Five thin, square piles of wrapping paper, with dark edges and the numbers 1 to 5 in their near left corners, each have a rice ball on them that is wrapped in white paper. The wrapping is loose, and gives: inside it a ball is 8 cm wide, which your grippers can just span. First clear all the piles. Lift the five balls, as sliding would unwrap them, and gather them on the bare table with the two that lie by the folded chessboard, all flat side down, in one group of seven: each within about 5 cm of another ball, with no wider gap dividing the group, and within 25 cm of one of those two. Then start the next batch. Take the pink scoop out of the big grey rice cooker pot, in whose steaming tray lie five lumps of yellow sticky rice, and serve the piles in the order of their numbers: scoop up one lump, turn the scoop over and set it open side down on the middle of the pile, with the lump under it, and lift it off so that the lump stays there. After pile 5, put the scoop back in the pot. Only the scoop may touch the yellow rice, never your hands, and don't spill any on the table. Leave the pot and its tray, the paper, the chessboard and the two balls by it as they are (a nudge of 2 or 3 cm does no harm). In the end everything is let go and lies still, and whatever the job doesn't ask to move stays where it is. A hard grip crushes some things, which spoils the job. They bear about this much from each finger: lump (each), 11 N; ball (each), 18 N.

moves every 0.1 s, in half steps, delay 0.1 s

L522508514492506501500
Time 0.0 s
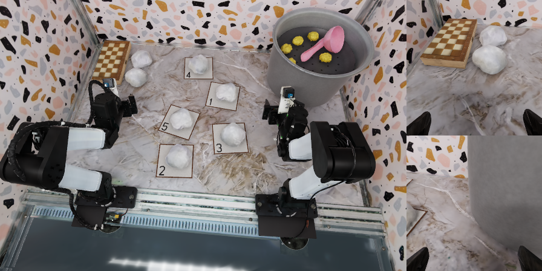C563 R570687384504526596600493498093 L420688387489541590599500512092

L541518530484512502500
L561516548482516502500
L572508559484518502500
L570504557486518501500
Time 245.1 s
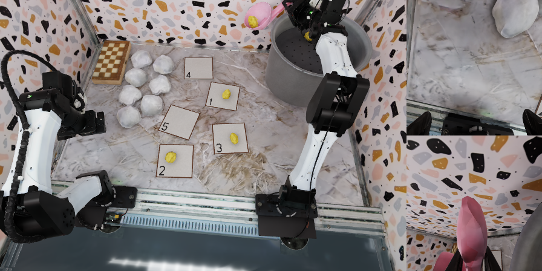C563 R567633447457522588558581508022 L408672342495597523598500520091

R439518528509500489490
R437528533509500489490
R429536537509500485490
R443540534505500489490
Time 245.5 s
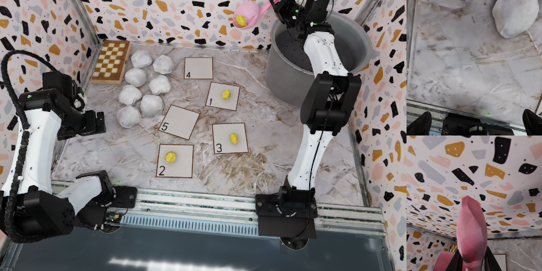C563 R556632448456520588562578513022 L408672342495597523598500520091

R440550538503500488490
R440554542505500487490
R430552545509500485490
R444538538509500489490
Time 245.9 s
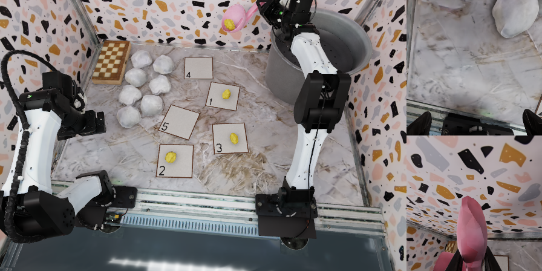C563 R546636451456521587566574516022 L408672342495597523598500520091

R437530537513498489490
R438526539519496486490
R430530545522496484490
R444532538517496488490
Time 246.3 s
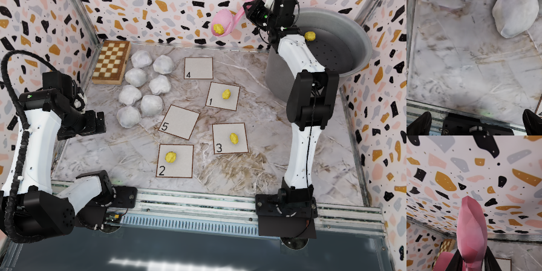C563 R535640453454521587570569521022 L408672342495597523598500520091

R444548538517496486490
R446556538520494484490
R444564544524494481490
R446582542524492477490
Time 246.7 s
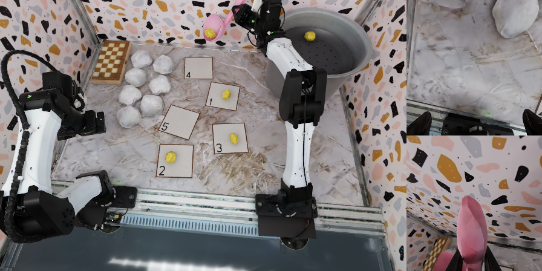C563 R526646456452518586574562528022 L408672342495597523598500520091

R453586535522492478490
R465576530522492480490
R479556526518496484490
R486554522513498489490
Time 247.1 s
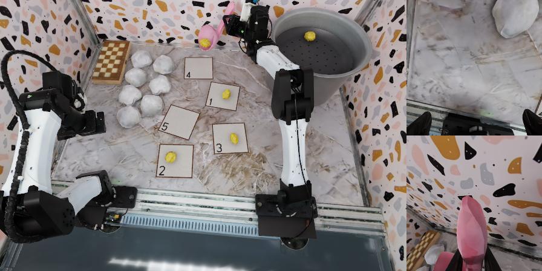C563 R520657459450517585578551536022 L408672342495597523598500520091

R488556517507498491490
R487558513505498493490
R487564513501498494490
R487566511
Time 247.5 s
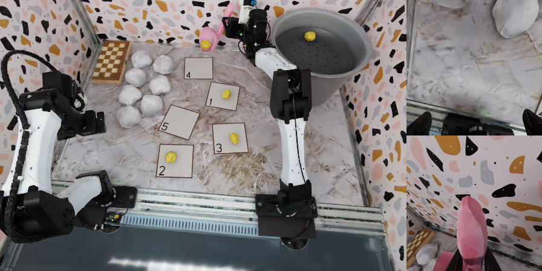C563 R520659461449515585580546539022 L408672342495597523598500520091

R487570509
R487570509496498496490
R487570509496498496490
R487568509496498496490
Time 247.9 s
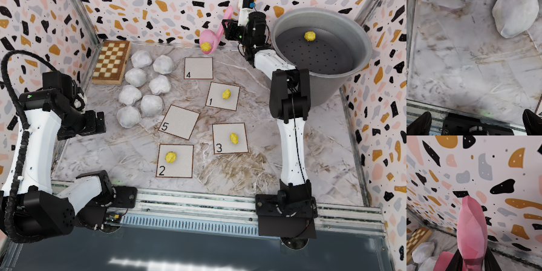C563 R520662461449515585580544540022 L408672342495597523598500520091

R487562507
R487554507
R486550505
R489550507
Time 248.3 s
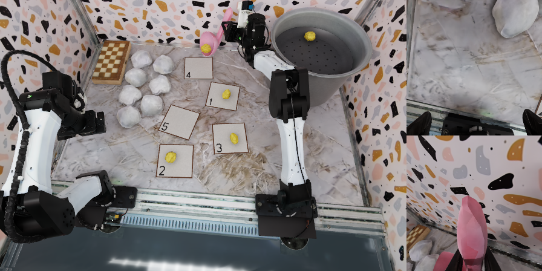C563 R520664461449516585581544540022 L408672342495597523598500520091

R489550507
R486550505
R488546505
R492528503
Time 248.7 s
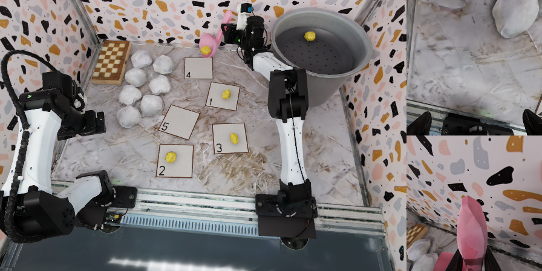C563 R519668462449517584581544540022 L408672342495597523598500520091

R498504502
R502488502
R502486502
R504488502
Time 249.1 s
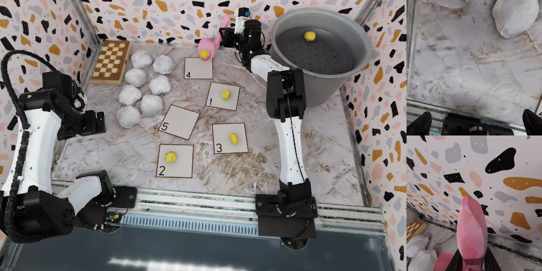C563 R518672462449518584580544540022 L408672342495597523598500520091

R504490502
R504492500
R502492500
R502492500
R502492500
R502492500
R500500502511502487490
R498508504522504476490
R490528497522504462490
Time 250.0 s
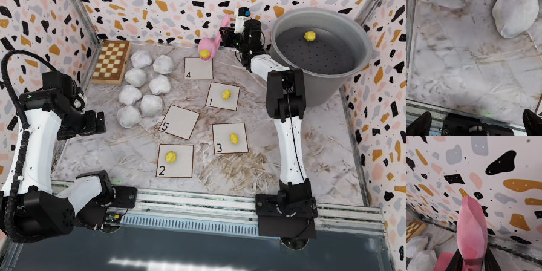C563 R518671462449517585582541540022 L408672342495597523598500520091

R477552488519502454490
R464542484517502450490
R458516482519500448490
R458492482523502447490
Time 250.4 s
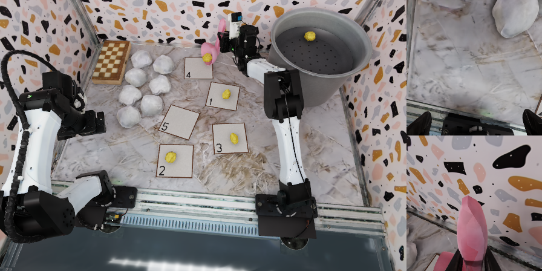C563 R515676461454519587588520543022 L408672342495597523598500520091

R460480480525502447490
R459474474525504447490
R455472470525504447490
R453476469525504447490
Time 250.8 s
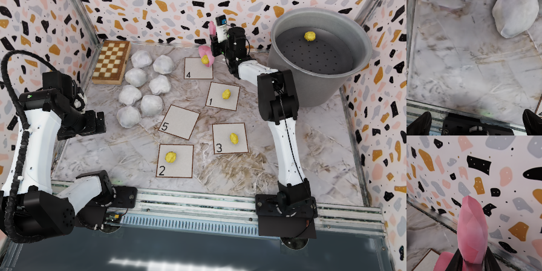C563 R507675458457519588589494545022 L408672342495597523598500520091

R453478469525504447490
R453482469525504447490
R453484469525504447490
R454490467525504447490
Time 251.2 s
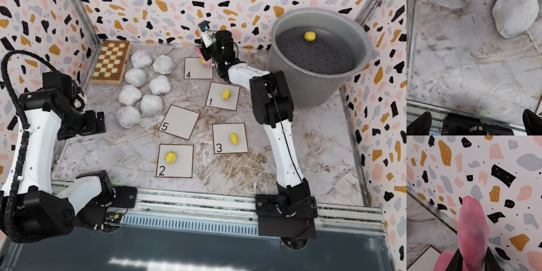C563 R498674453462519590584467543022 L408672342495597523598500520091

R454492467527504447490
R457496468527506447490
R457498468527506449490
R457502470527506449490
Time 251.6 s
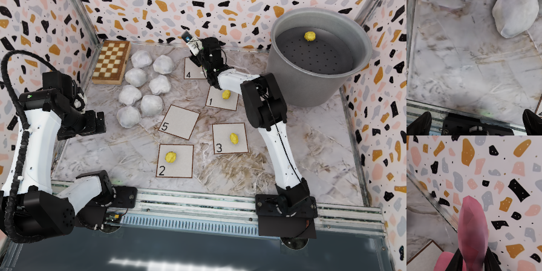C563 R489675448465517592572442538022 L408672342495597523598500520091

R457512472525504449490
R459528472525504449490
R461548474523504447490
R465570475521504446490
